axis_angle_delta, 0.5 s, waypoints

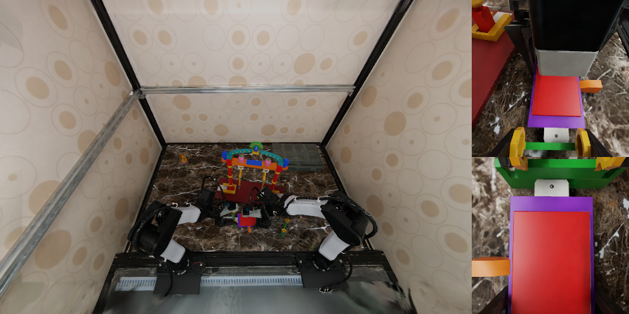R 191 -34 20, 0 48 -88, 100 0 0, 67. L 198 73 53, 1 -84 -54, -100 -2 1, 57. Camera -126 71 897, 65 -2 -76, -2 -100 0

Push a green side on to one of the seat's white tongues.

right position: -0.2 0.2 -0.2; rotation: 0.18 0.88 0.43 1.7; gripper: 5.3
left position: -0.7 0.4 -0.1; rotation: -0.59 0.22 -0.78 2.9; gripper: 4.4
